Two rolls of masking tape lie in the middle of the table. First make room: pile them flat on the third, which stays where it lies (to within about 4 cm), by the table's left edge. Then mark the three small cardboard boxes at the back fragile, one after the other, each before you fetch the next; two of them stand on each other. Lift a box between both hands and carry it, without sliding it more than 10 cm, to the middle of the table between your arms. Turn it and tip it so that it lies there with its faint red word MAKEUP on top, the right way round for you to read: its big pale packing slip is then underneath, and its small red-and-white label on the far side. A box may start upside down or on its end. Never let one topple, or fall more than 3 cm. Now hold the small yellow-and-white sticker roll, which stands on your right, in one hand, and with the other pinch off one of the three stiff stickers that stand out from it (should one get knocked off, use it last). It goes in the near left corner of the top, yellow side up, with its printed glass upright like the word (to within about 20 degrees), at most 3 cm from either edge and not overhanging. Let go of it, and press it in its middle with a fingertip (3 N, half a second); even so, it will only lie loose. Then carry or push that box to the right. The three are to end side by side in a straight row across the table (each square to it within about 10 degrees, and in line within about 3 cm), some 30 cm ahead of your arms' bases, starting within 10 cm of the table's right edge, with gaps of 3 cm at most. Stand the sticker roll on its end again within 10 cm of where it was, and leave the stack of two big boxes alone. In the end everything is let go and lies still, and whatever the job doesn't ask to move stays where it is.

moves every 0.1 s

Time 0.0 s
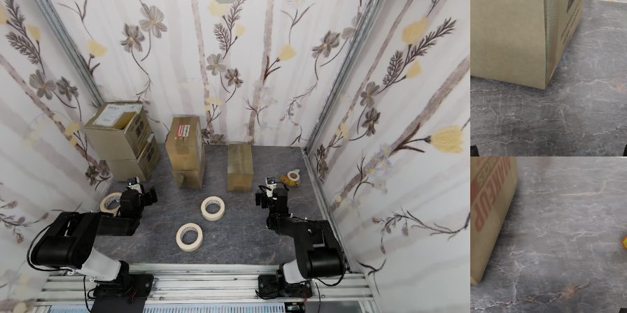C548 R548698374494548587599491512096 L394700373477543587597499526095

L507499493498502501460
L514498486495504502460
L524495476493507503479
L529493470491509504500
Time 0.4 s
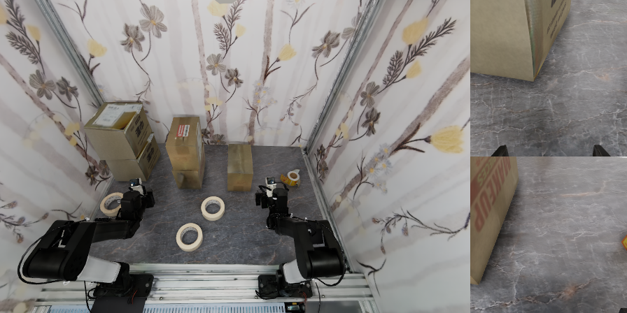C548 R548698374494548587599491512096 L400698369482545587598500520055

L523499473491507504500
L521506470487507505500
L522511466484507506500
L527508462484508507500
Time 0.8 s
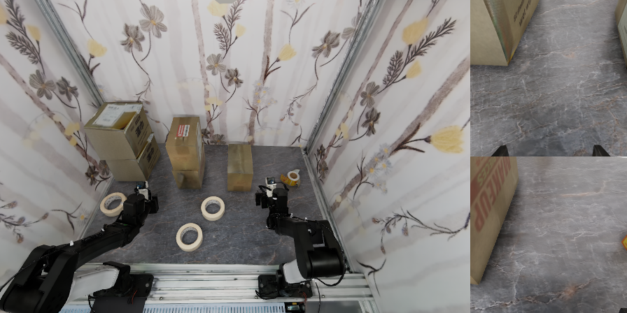C548 R548698374494548587599491512096 L409696361490552585599505509055

L518506471488505505500
L516507473487504505500
L519505473486503504500
L527498471486505504500
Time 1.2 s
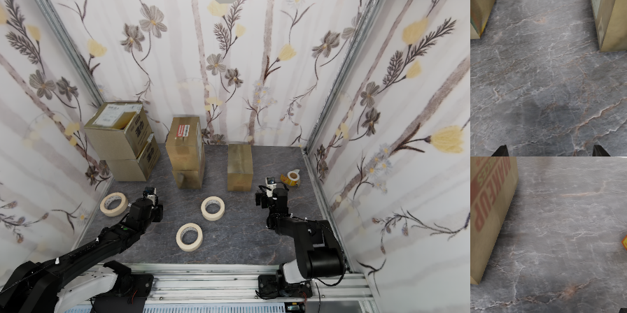C548 R548698374494548587599491512096 L418698352495562578599510498055

L520494479491503502500
L516497478489502502500
L518501475487502502500
L527498472486504502500
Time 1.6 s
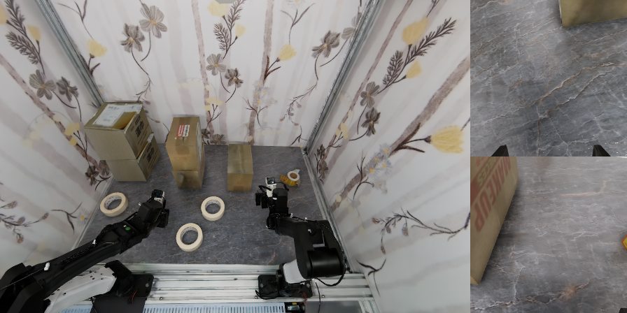C548 R548698374494548587599491512096 L427697345501571571599511488055

L520497479490502502500
L517500478489501502500
L518502476487501503500
L527500473486503502500
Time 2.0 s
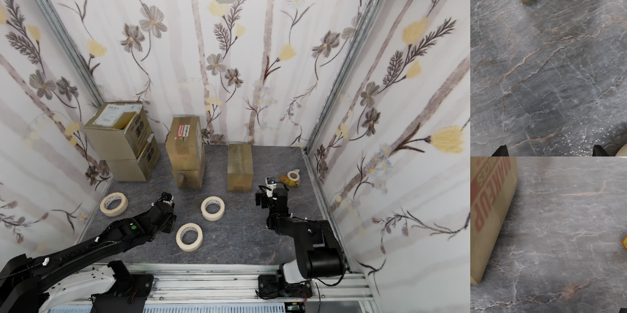C548 R548698374494548587599491512096 L436697337504579561597510480055

L520498480490502501500
L518499478489502501500
L520500475488504501500
L530499471486506501500
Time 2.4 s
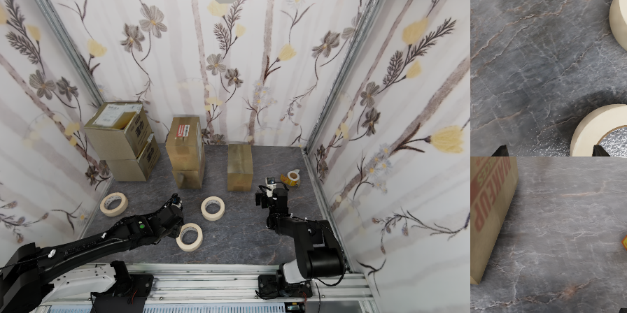C548 R548698374494548587599491512096 L444697331507585552596509473055

L523499477490505500500
L520500476490505500500
L521501472490506501500
L525499471490507501500
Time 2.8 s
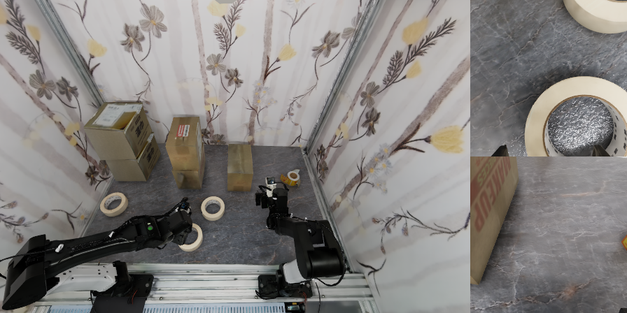C548 R548698374494548587599491512096 L453697323511590543593506464055

L525498473491507500500
L518498478492506500500
L514499480493505500500
L512499483494504501500
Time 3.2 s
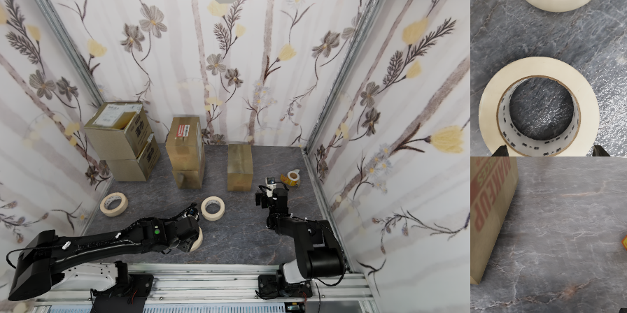C548 R548698374494548587599491512096 L460698316515592535590503456055

L508498488496502501500
L506498491497502501500
L505498492497502500500
L506497491497502501500
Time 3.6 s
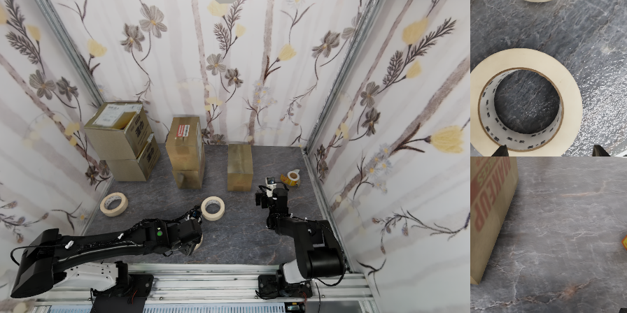C548 R548698374494548587599491512096 L462698313516593532588501453055

L507497491497502501500
L507497491497502501500
L506498492498502500500
L504497493
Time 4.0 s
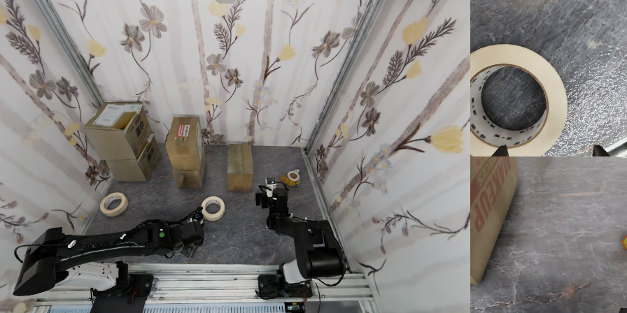C548 R548698374494548587599491512096 L464698311517594530587500451055

L503497495
L502497497
L501497499
L501497499
L501497499
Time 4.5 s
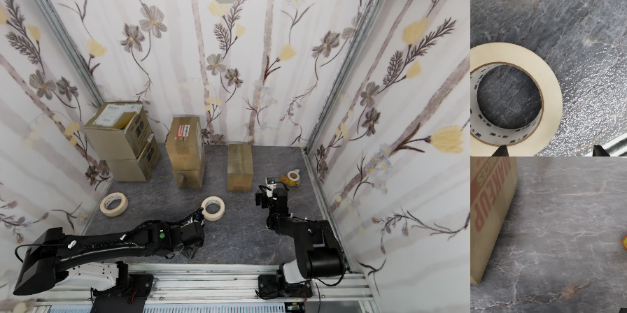C548 R548698374494548587599491512096 L465698310517594529587500450055

L500497499
L499499499
hold
hold
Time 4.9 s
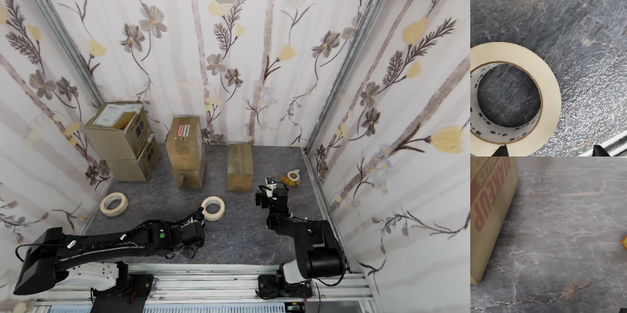C548 R548698374494548587599491512096 L465697310517594529587500451055

hold
hold
hold
L502507503500501500500
L505514505
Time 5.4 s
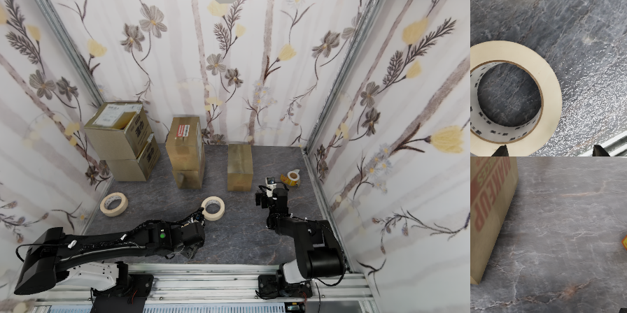C548 R548698374494548587599491512095 L465698310516594529587500451055

L508524508
L508530510
L505526509
L504523510
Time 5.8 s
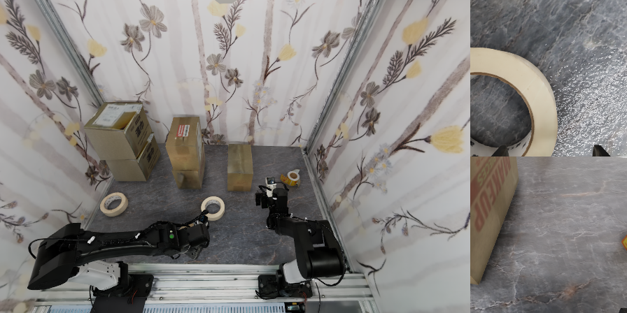C548 R548698374494548587599491512095 L467705312515595528587501450055

L505519509
L504519509
L501515506
L500513506
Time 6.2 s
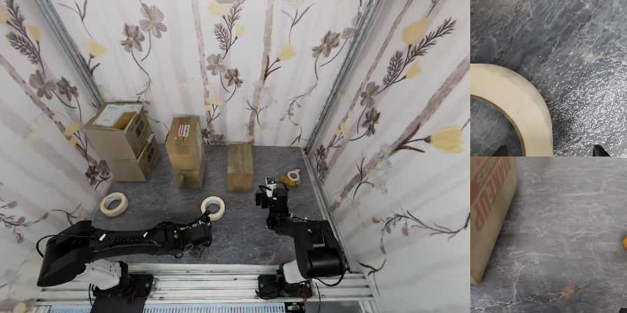C548 R548698374494548587599491512095 L469710313516594529587500450055

L499512505
L497514505
L496514505
L497514505
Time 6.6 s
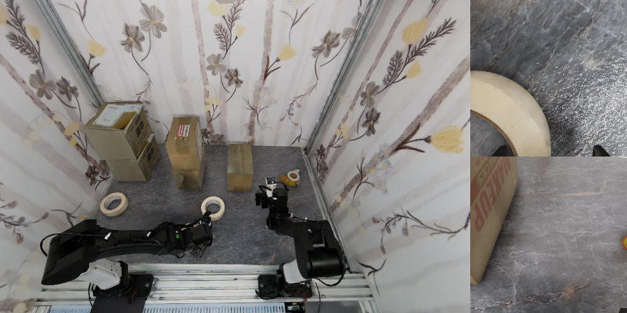C548 R548698374494548587599491512095 L470712314517594529587500450055

L497514505
L497512504
L496509503
L495507502
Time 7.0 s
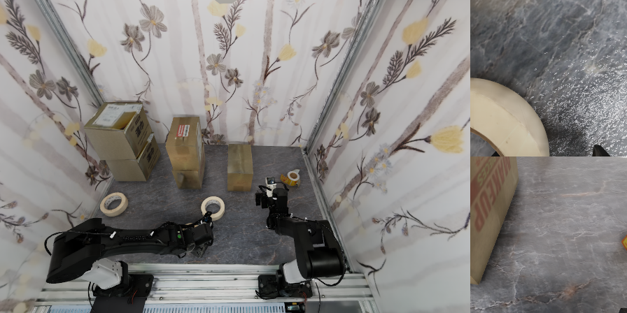C548 R548698374494548587599491512095 L471714315517594529587499450055

L494506502
L494507502
L495505501
L498502500
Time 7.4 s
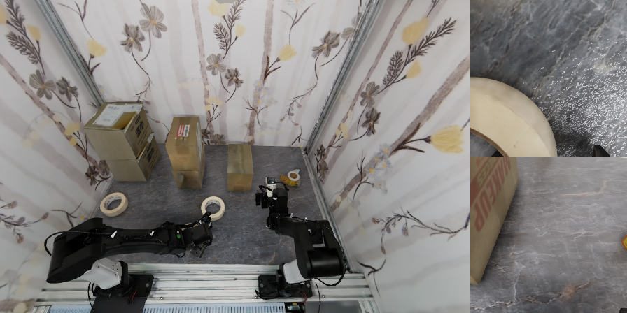C548 R548698374494548587599491512095 L469715315517594529586500450055

hold
hold
L499501500499500501460
L499501500499499501460
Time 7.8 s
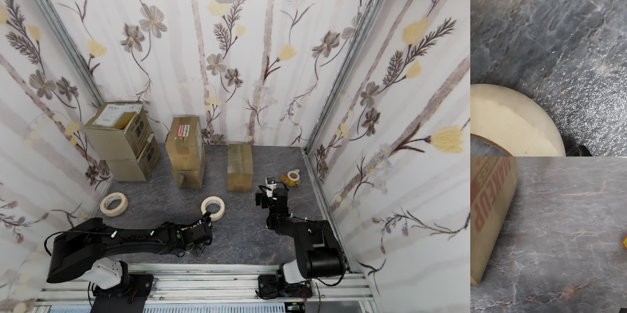C548 R548698374494548587599491512095 L469715316517594529586500449030

L499501499499499501464
L499498499499499501476
L499498499499499501477
L499498499499499501477
L499488499
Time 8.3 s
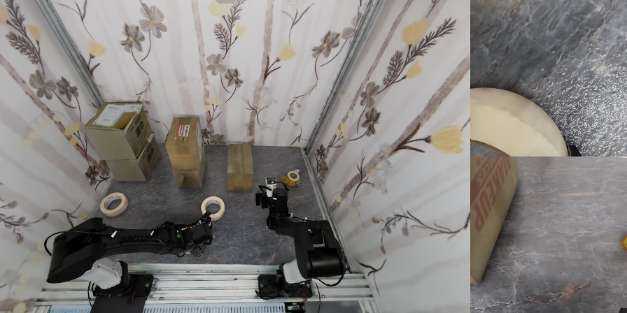C548 R548698374494548587599491512095 L469715315517594528586500449024

L499479499
L497464501500498501490
L496450504502497499490
L482455510504493501490
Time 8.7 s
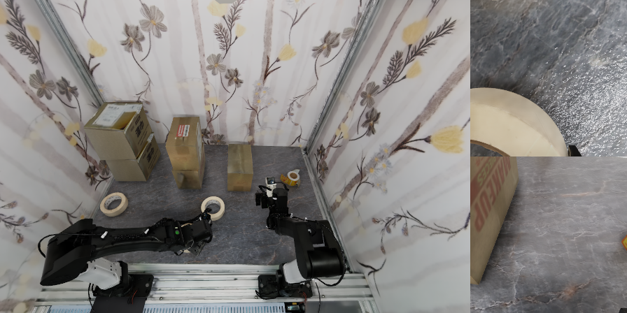C548 R548698374494548587599491512095 L468707315515595528586501450024

L466469514504489505490
L455484515504486509490
L452492516505485510490
L452494517506486510490
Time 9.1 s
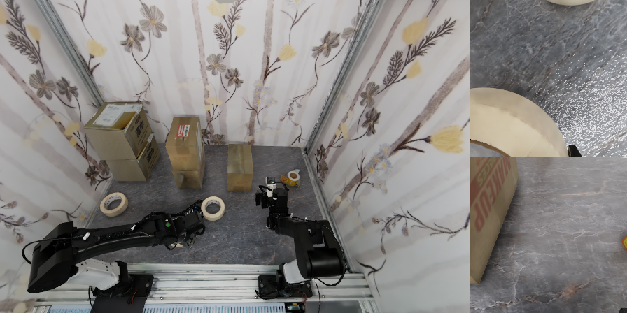C548 R548698374494548587599491512095 L457702320505595531592508460024

L450497518506486510490
L450497518506487509490
L450496518506490508490
L451494518505492508490
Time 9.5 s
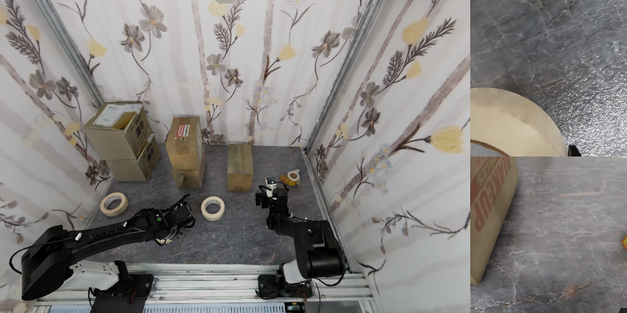C548 R548698374494548587599491512095 L443703325493594533595515474023

L453493518504496507490
L454494518503499507490
L455494517503502507490
L470494512503504506490
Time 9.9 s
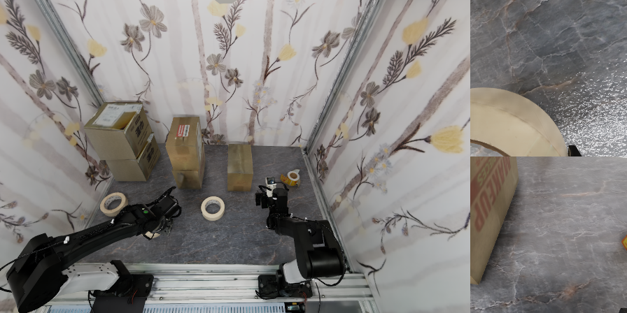C548 R548698374494548587599491512095 L428703331486594532596521481023

L473493513502507504490
L469493515501508503490
L461493518501507503490
L474493513501508502490
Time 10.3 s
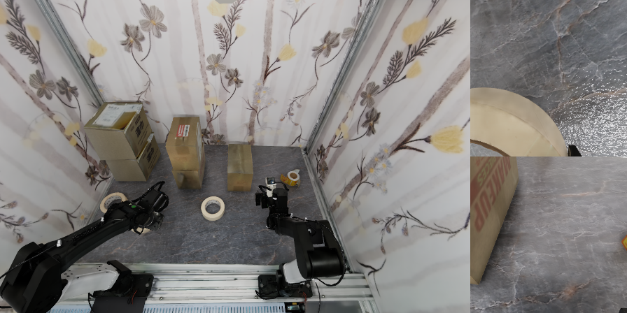C548 R548698374494548587599491512095 L416702335483594531595523480023

L478493513501511501490
L475492515501512499490
L466491518501510498490
L477491515503510499490
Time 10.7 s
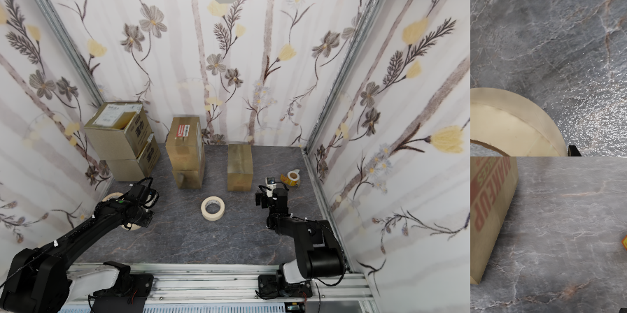C548 R548698374494548587599491512095 L405702337485595528594522475023

L481488517503512498490
L478486521504513496490
L468484526504511495490
L478486523504510497490
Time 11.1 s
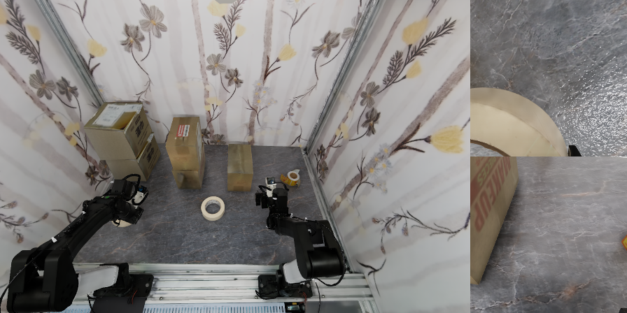C548 R548698374494548587599491512095 L395701340489596526594519471023

L481485524505513496490
L478485523504514494490
L467483526504512492490
L464483526504512492490
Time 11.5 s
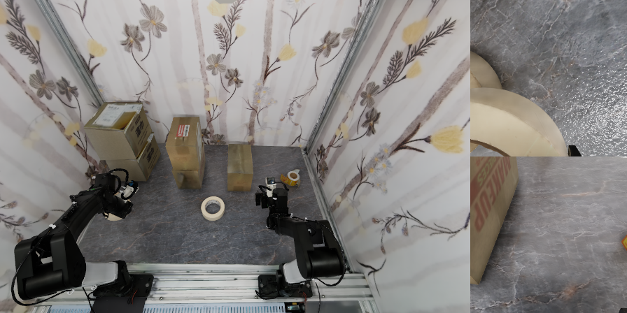C548 R548698374494548587599491512095 L384699346497596527593513465023

L469483524504514491490
L476485520503514492490
L478490518503514491490
L481494516503513492490
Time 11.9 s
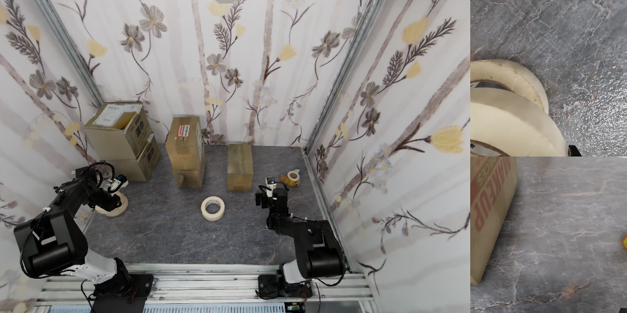C548 R548698374494548587599491512095 L373697352507596527590506457023

L485497513503510492490
L493502510503508494490
L500505508503507496490
L502507507503505497490
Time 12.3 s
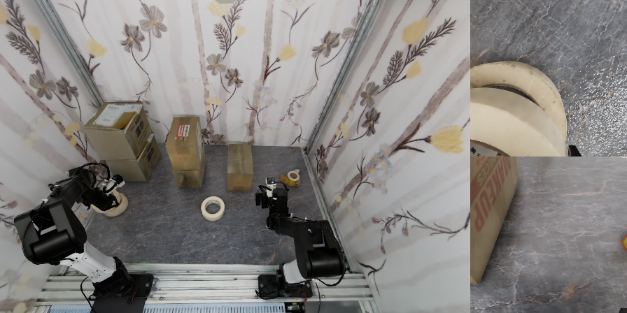C548 R548698374494548587599491512095 L369700353513596525588501452023

L501505507504504498490
L501505507504502498490
L502506505503502498490
L502508505503501498490
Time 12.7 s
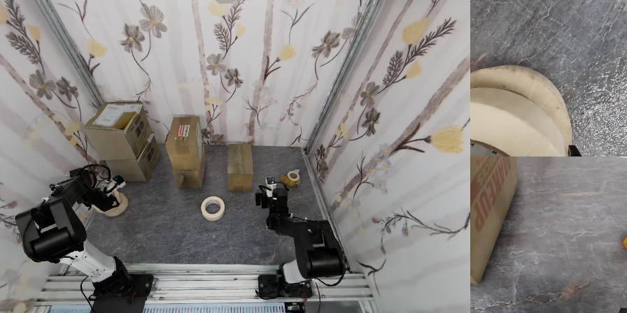C548 R548698374494548587599491512095 L369702354513596526587501451023

L503507505503501498490
L503506504503501499490
L502506505503501499490
L502504505503501499490
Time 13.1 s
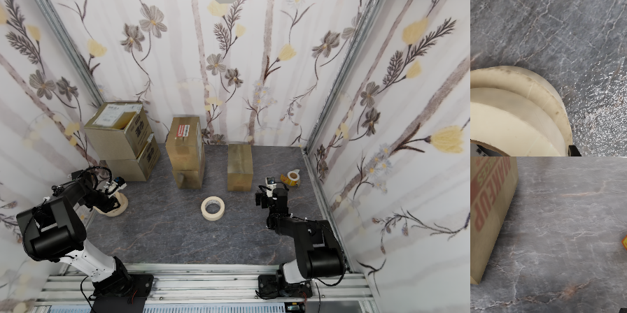C548 R548698374494548587599491512095 L369705354513595526587501451023

L502502505502501498490
L502500505502501498490
L502499504
L502497504503501499490
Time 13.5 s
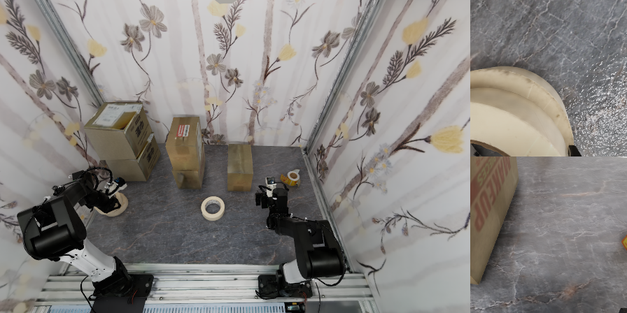C548 R548698374494548587599491512095 L369706354514596526587501451023

L502497505503501499490
L502497504
L502498503
L501498502
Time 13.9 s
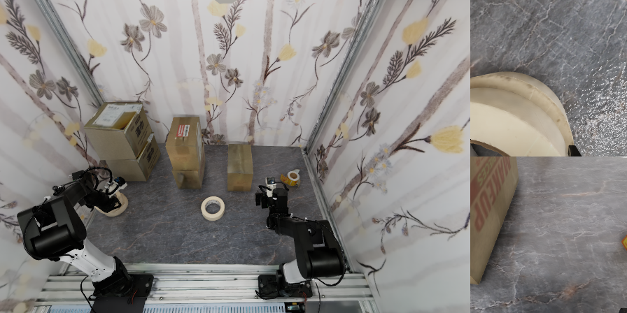C548 R548698374494548587599491512095 L369705355515595528587501450023

L501498501
hold
hold
L500499500500500500532
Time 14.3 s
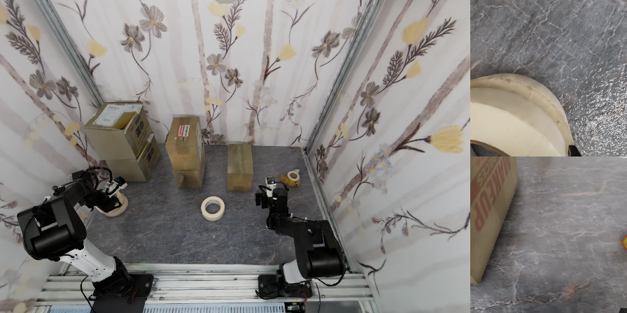C548 R548698374494548587599491512095 L369705355515595528587501450026

L500499500500500500532
L500499500500500500526
hold
hold
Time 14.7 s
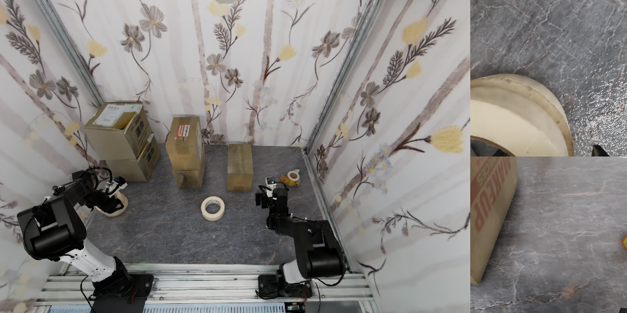C548 R548698374494548587599491512095 L369705355515595528587501450054

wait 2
L500489500
L500480499
L500463500
L500450500
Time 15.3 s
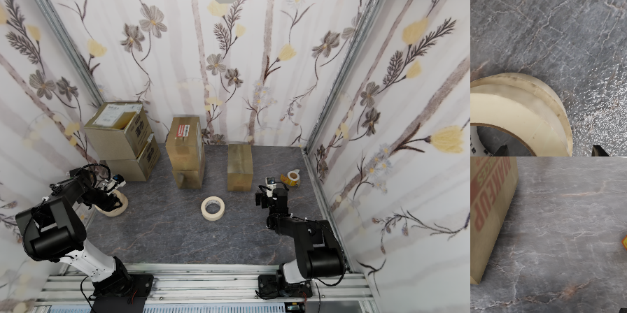C548 R548698374494548587599491512095 L369700356515595529587501450054

L514444497
L530446492
L544465488497500498500
L551481489496499497500
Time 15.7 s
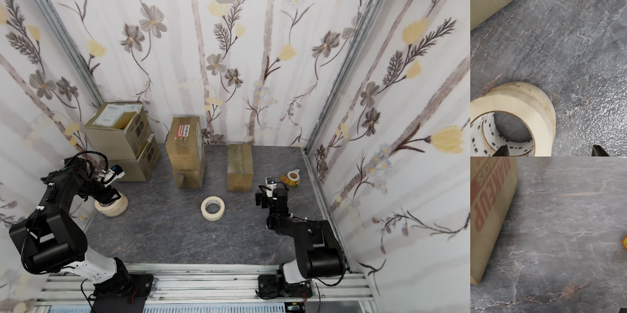C548 R548698374494548587599491512095 L377683356514594532585505447054

L549493489495497497500
L531502489494495498500
L528506490495494499500
L530507492496494500500
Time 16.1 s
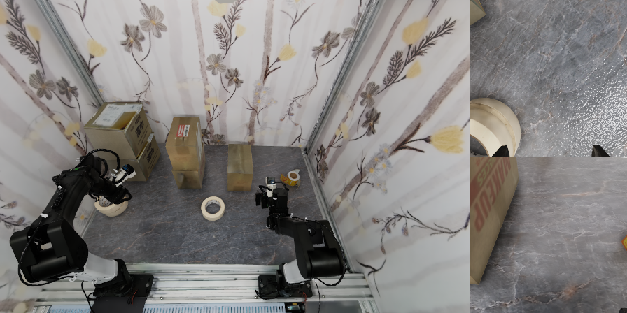C548 R548698374494548587599491512095 L389682354518594529585501447054

L538508493497495501500
L528504497499495501500
L525504499500494502500
L526506499500493502500
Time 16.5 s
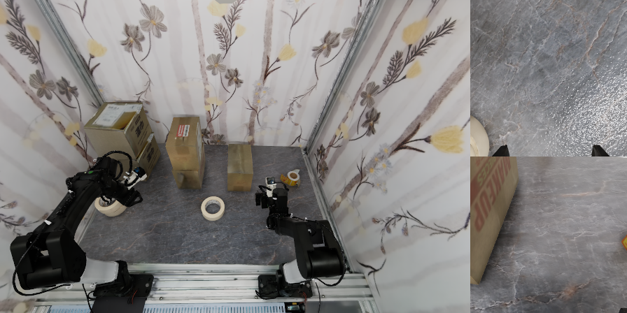C548 R548698374494548587599491512095 L401683352518594528584499446054

L535508499500494502500
L526506500500495502500
L524506501501493502500
L526506501501493502500
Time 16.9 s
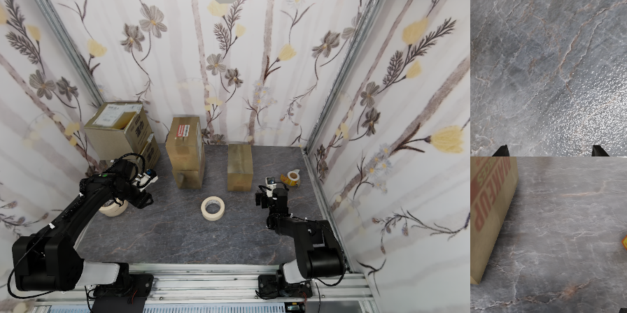C548 R548698374494548587599491512095 L412685350518595527584499446054

L535508500501494502500
L526505501502495501500
L524505503502493501500
L526505503502492502500
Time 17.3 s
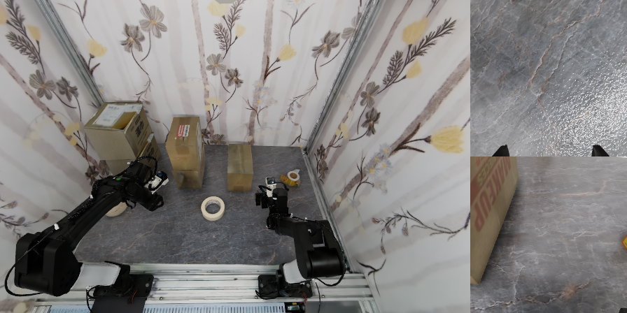C548 R548698374494548587599491512095 L423687349518595527584499446054

L535506502502493502500
L526507502501494502500
L524510503501493502500
L527512504500493502500
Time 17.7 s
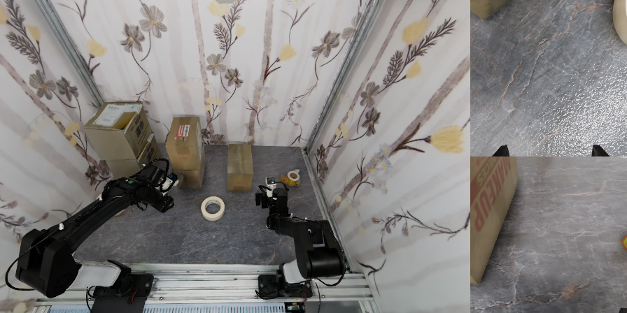C548 R548698374494548587599491512095 L434687348519594527584499446054

L536512503500494502500
L527510504501494502500
L527506507502493502500
L531502509504493501500
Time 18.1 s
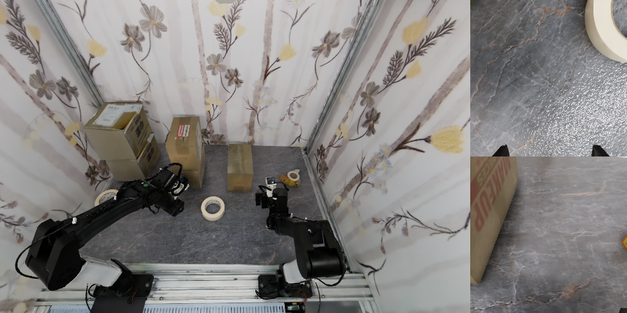C548 R548698374494548587599491512095 L445691346518595525584498446054

L539503509504494501500
L530503509504495501500
L529503510503493501500
L532503509503493501500
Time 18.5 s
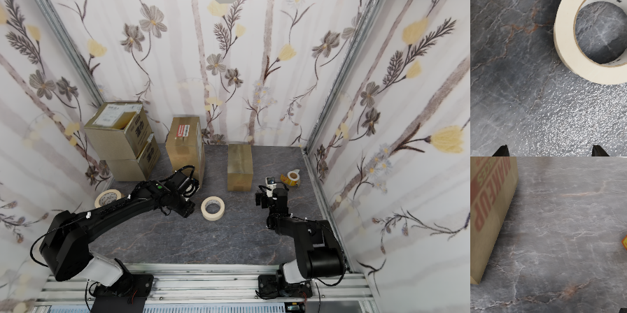C548 R548698374494548587599491512095 L456692345518595525584498446054

L540504509504494501500
L532504506504495501500
L530504507504494501500
L532504508504494501500
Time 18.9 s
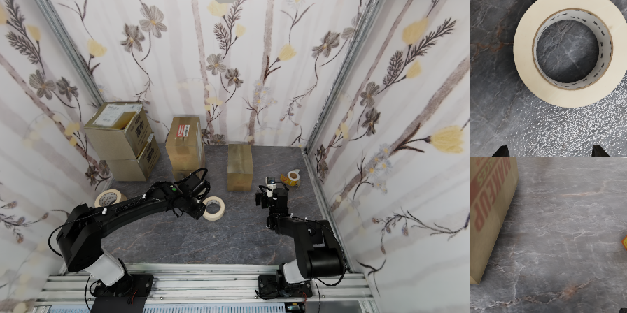C548 R548698374494548587599491512095 L467694344518595525584498446054

L535504509504494501500
L535506505503495501500
L528505506503495501500
L523504507503495501500
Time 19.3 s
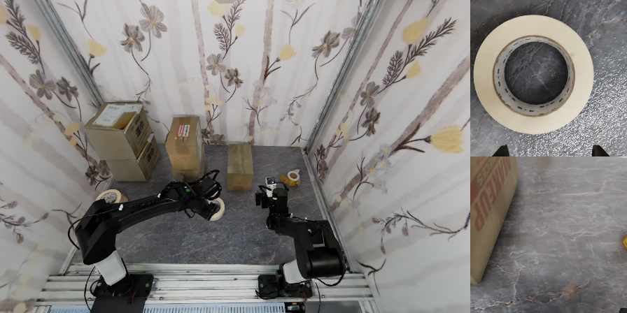C548 R548698374494548587599491512095 L478695344518595525585498447054

L519504507503495501500
L515504506503495502500
L512505505503496502500
L510505505503496503500
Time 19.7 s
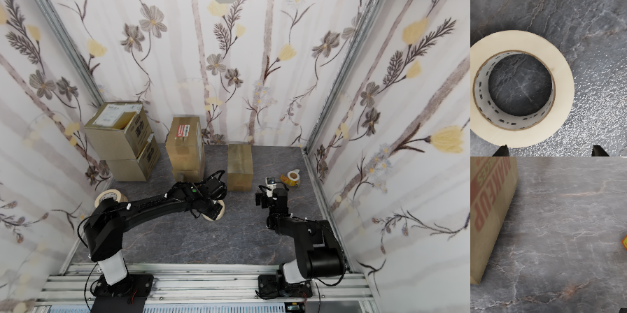C548 R548698374494548587599491512095 L483695344519595525585497447054

L509505505503496503500
L510505505503496503500
L509505505503497503500
L506505504502497503500
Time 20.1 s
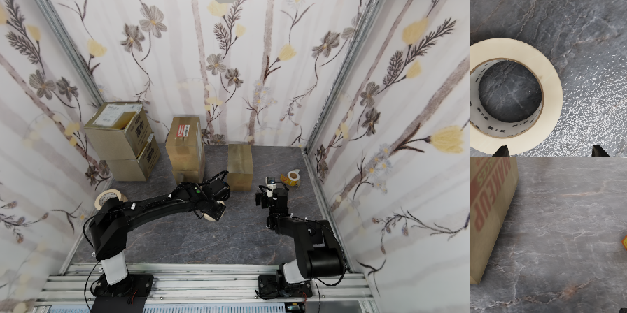C548 R548698374494548587599491512095 L486696344519595526585497448054

L503505504502497503500
L501505504502496503500
L500505504502497503500
L500505504503497503500
